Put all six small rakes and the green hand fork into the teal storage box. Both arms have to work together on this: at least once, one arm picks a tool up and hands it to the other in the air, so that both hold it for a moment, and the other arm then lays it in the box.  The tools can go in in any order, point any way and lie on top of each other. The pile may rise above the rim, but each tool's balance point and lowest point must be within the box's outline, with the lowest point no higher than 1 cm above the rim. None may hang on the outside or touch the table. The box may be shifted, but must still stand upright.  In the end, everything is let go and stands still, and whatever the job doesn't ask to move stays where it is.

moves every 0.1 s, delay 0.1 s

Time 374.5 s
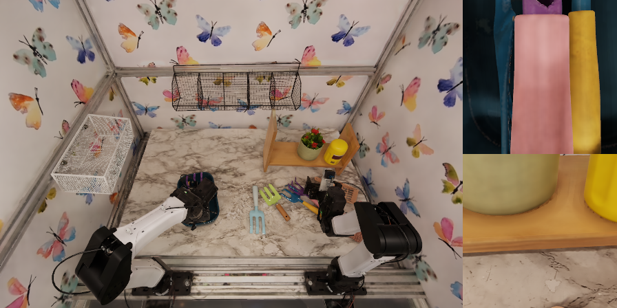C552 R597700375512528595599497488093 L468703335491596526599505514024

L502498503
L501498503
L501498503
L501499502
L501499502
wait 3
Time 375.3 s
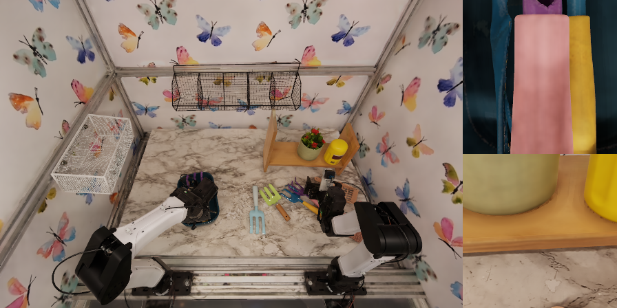C552 R597700375512528595599497488093 L468702335492596527599504514024

hold
L504494502501498500490
L508488503500497499490
L517490507499491498490
L524498507497485498490
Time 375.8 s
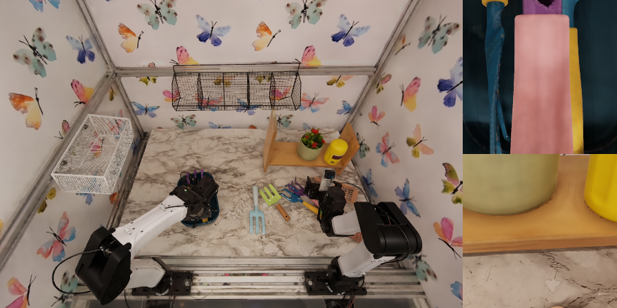C552 R597700375512528595599497488093 L471698338494595530599501517024

L520511503495485499490
L513517499495486499490
L504519497496490500490
L502519497498494500490
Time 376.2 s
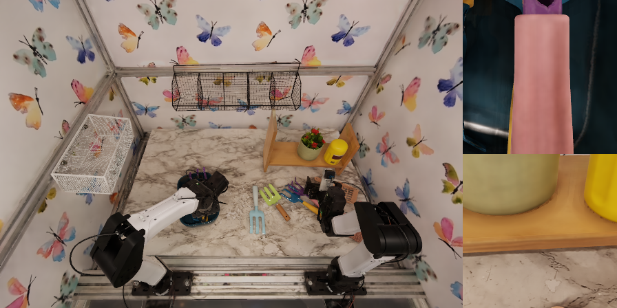C552 R597700375512528595599497488093 L477701340492596526596500528024

L502522497499497500490
L500525495
L499527494497499501490
L499527494
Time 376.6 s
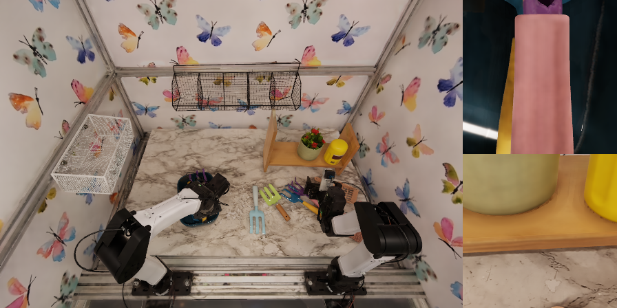C552 R597700375512528595599497488093 L477706341493596526595499530024

L499521494
L499515494
L498510494
L498509493
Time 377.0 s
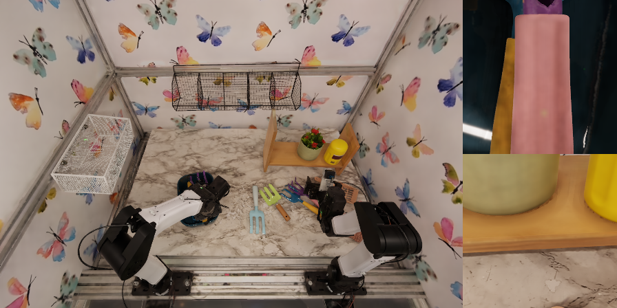C552 R597700375512528595599497488093 L478709341493596527595498530024

L497510492497499502490
L497510492497499502490
L497509492497499502490
L498505495
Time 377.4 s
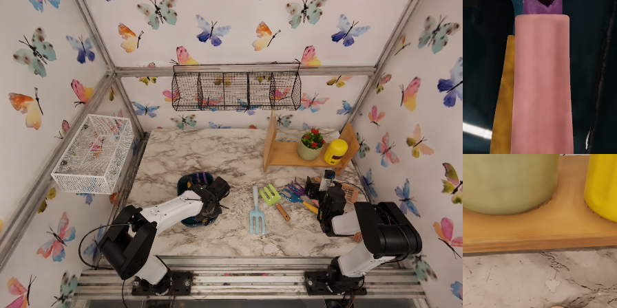C552 R597700375512528595599497488093 L477710340492596525595500531024

L499502497
hold
hold
hold
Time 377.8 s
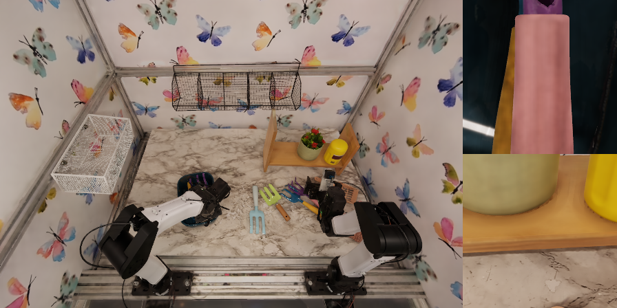C552 R597700375512528595599497488093 L477711340492597525595500532024

hold
L499501499499501500514
L499501499499501500513
L499500500500501500512
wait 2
